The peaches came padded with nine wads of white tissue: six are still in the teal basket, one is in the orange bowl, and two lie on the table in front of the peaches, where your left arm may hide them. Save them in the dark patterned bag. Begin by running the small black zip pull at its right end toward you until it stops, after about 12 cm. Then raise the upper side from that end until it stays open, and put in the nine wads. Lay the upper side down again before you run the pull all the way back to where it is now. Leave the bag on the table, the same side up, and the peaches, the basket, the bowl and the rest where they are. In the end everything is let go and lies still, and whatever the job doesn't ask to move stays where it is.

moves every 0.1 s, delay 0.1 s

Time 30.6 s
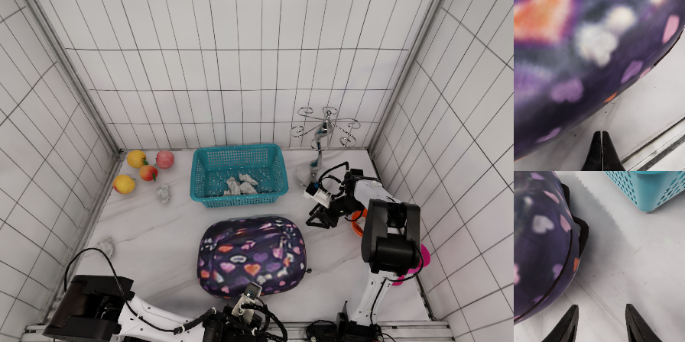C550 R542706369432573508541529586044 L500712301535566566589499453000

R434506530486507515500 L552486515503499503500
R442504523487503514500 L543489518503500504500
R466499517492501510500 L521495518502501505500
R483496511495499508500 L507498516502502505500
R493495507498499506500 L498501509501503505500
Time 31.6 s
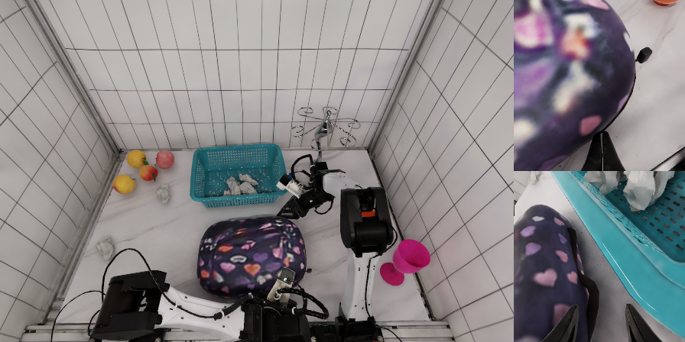C550 R520709374424565495539552576044 L519707309533565568590500456000

R498499508502500504500
R499499507502500503500
R499499505503500502500
R500499503
hold
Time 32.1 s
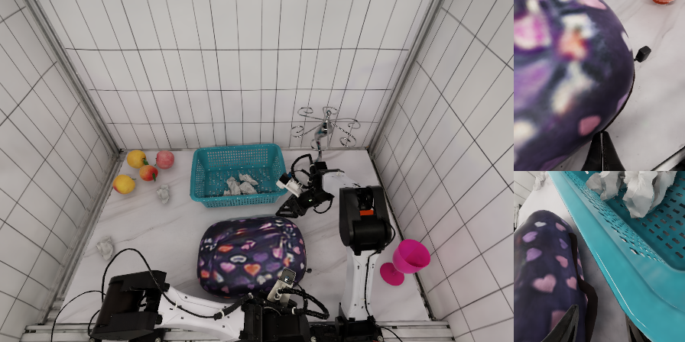C550 R519709376422562495537553577044 L519707309533565568589502455000

hold
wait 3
R501500498
hold
hold
hold
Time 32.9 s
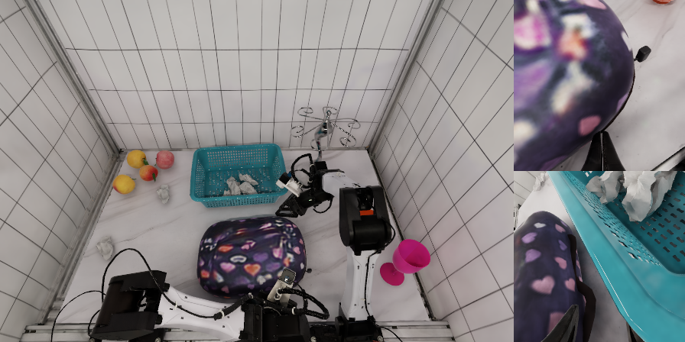C550 R519709376421562496536552578044 L519707309533565568589502455000

hold
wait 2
R504499494500497499500 L497499501500504499500
R508499487500495499500 L493499502500507499500
R506500483499495499500 L492496507500506499500
R503501482499496499500 L497487512500504498500
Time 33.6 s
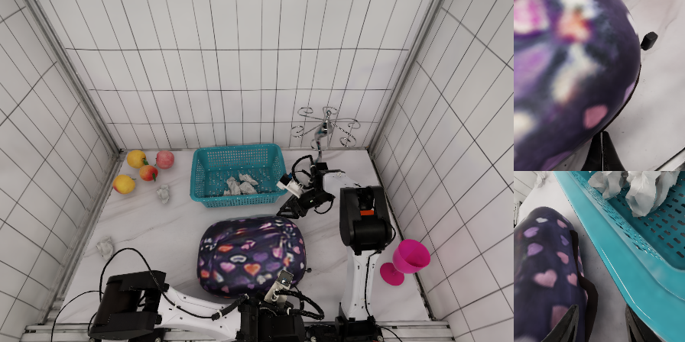C550 R520709375421562494535552578044 L517710309534567566587503452000

R500500484 L501484514501502497500
R499498484 L500485515502500497500
R499499485 L500485515503499496500
R498499486496499499500 L500485515503497496500
R498500486495499499500 L500485515504497496500
